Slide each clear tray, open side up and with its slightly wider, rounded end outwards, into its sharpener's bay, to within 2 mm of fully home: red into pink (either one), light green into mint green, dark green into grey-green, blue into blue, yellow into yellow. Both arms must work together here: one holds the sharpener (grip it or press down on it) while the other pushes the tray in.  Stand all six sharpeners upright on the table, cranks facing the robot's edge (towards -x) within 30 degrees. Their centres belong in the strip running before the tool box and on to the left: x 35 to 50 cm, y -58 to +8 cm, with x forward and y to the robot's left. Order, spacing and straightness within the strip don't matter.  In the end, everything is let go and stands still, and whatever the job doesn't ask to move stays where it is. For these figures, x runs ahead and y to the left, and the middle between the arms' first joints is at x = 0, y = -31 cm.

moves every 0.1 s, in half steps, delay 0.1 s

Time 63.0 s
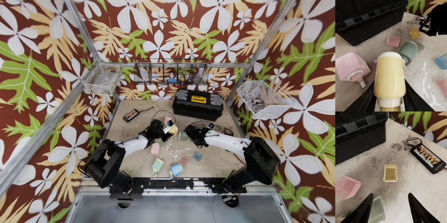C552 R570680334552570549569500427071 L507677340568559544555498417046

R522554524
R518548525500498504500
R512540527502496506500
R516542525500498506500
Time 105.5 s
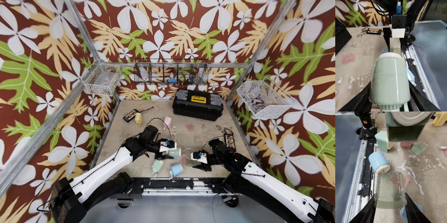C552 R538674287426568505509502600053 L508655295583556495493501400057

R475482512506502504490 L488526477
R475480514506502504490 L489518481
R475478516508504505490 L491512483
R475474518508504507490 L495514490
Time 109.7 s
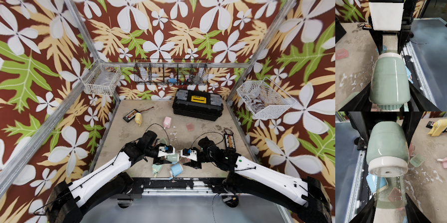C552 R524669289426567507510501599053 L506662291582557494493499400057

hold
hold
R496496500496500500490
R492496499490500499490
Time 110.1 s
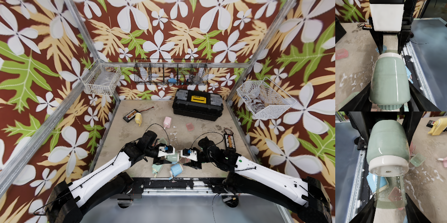C552 R524669289426567507511501599053 L506662291582557494493499400057

R492498503496500500490
R492502503502500500490
R492502499508498501490
R492502499514500501490
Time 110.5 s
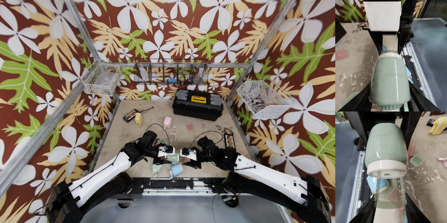C552 R523668289427568506511502599053 L506661291582557494493499400057

R492502499508500501490
R494502500500500502490
R494504504492500503490
R492504505486500503490
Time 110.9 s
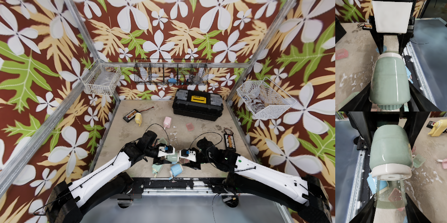C552 R522668289427568508510500599053 L506661291582557494493499400057

R488504503492498501490
R486500503502498500490
R482498501504498498490
R480500505 L502496500
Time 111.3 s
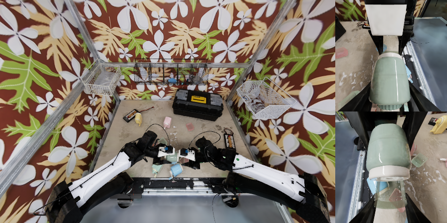C552 R521669289428569506510502599053 L505662291581558494494499400057

R481500507 L502496502
R483502507 L502496502
R483502507 L502496502
R481504507 L502496500
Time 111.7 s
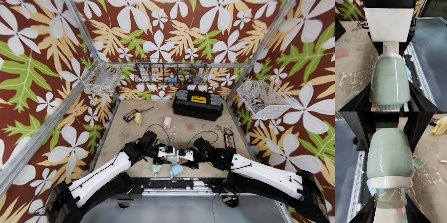C552 R519669289428569506510501599053 L505662291581558494493499400057

R479506507500502500490 L502496500
R486506505
R490506505
R496506506
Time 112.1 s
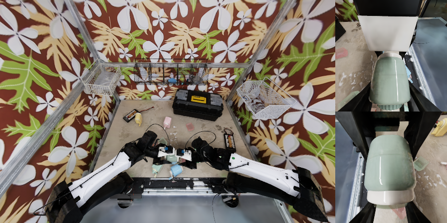C552 R517669289428569506510501599053 L505662291582557494493499400057

R498506504
R498506504
R498506504
R498506504
R500506502
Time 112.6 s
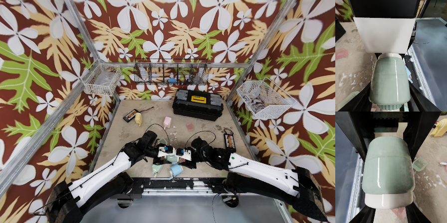C552 R516669290428569507511501599053 L505662291582557494493499400057

R502506500
R504506498
R504506498
R504506498
R504506498
R504506498500496498522
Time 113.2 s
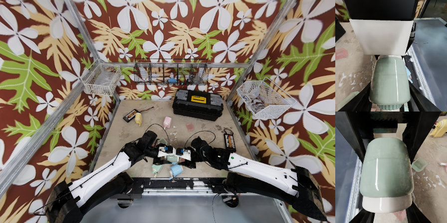C552 R516669290428569507511501599053 L505662291582557493493499400057

R504506498500494498522
R516506497502494506520
R525498494503494518500
R523494494503494520500
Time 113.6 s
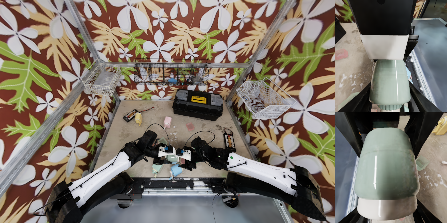C552 R518671290429570506510501599074 L506661291582556494493499400057

R515480493504492524500
R504470494504490524500
R509474493504492522500
R509476493505492520500
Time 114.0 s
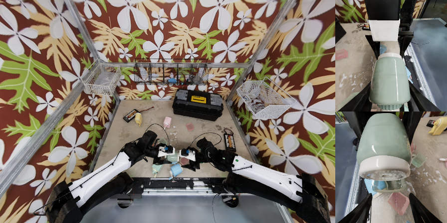C552 R523671290424565507511502599074 L506661291582556494493499400057

R509478491505492518500
R511480493505492518500
R509480493505492516500
R505482492503492514500
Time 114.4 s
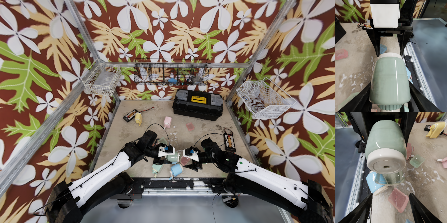C552 R525670290421561508511502599074 L506661291582557493493499400057

R499484492503492512500
R497490492503492510500
R497490492503492508500
R494488496503492508460
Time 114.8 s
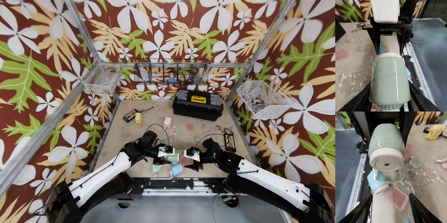C552 R526669289420559507510502599074 L506662291582557493493499400057

R494486496503494508460
R496488498503494508471
R496490498504496506491
R498496498502498502495
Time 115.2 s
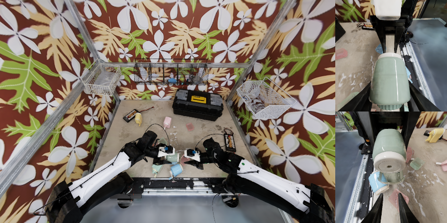C552 R525668289418557506508501600029 L505662291582557493493499400057

hold
hold
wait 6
R486502503
R470504504
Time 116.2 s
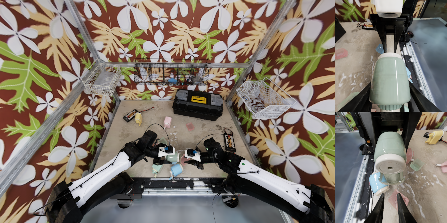C552 R525667289417556506507501600026 L505662291582557493493499400057

R453504507
R445498512
R448486520504506504500
R452474523505508508500
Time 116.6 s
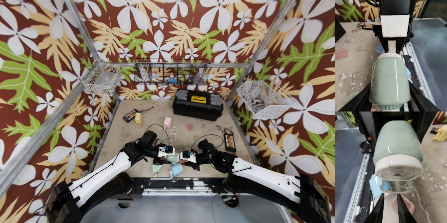C552 R520672287420560502505503600026 L505662291582557493493499400057

R454468525507508511500
R454474521505506508500
R465478518504506506500
R475478516504506506500
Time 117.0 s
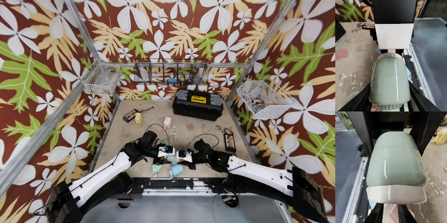C552 R515671288419559503506503600026 L505662291581558494493499400057

R479472515505504508500 L504494500
R481470515505504508500 L504494500
R481470515507502509500 L504494500
R481470515507502509500 L504494500
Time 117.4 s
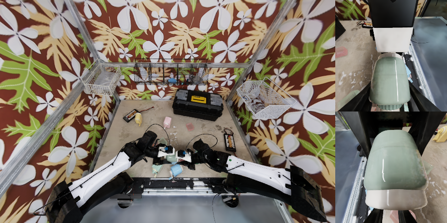C552 R515672288420560504507503600026 L505662291581558494494498400057

R501472510505502508500 L504496498
R520472505505500508500 L504496496
R526472504505500508500 L504496496
R534482498502498502500 L502498496
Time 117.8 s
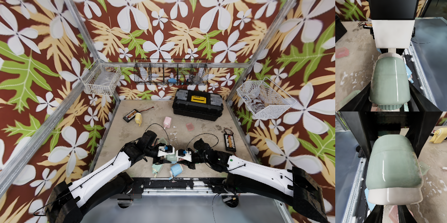C552 R515669290419558507509501600026 L505662292582557495494499400057

R539506489497494492500 L500502496
R543522485493494485500 L498506496
R535524484493494485500 L496506498
R533522482493496485500 L496506500
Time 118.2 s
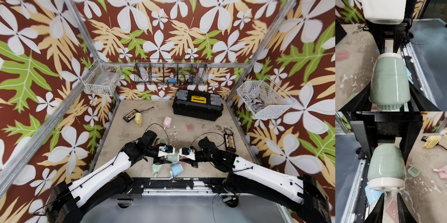C552 R518665291417556509510498600026 L506661291583556494492500400057

R533520484491496485500 L496506500
R535520484491496485500 L496506500
R537520487491496485500 L496506500
R537522483491496485500 L496506500
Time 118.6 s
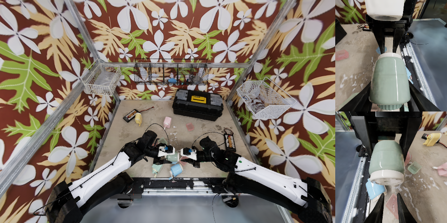C552 R521665291419559509509498600026 L506661291583556493492500400057

R531522482491496487500 L498506500
R523520484493496489500 L498504502
R519518485493496491500 L498504502
R517518485493496491500 L498504502
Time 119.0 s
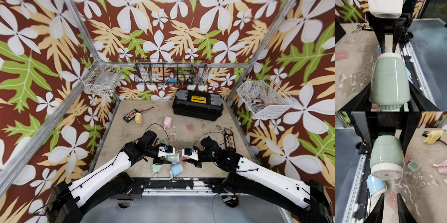C552 R523666290421560508509498600026 L506661291582556493492499400057

R517518487492498493500
R515516487492498493500
R513516489492498493500
R511514489494498496500
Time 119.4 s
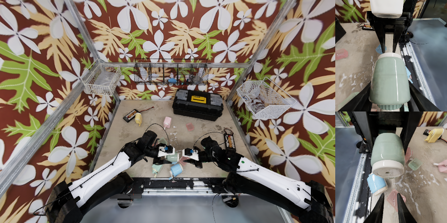C552 R524666290422562507508499600026 L506661291582557493493499400057

R507510492
R504508496
R502506498
R502506498
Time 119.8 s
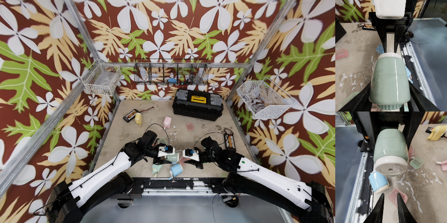C552 R525667289422563506508500600026 L505661291582557494493499400057

R502506498
R502506498
R502504498
R500502500
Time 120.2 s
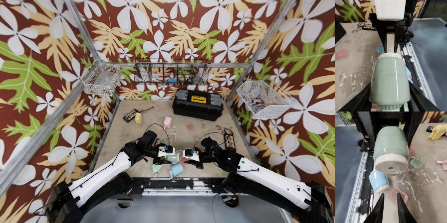C552 R525667289423563505508501600026 L505661291582557494493499400057

hold
hold
R501500508500508498540 L498490506500492498490
R505502514500516498540 L495480512500484494490
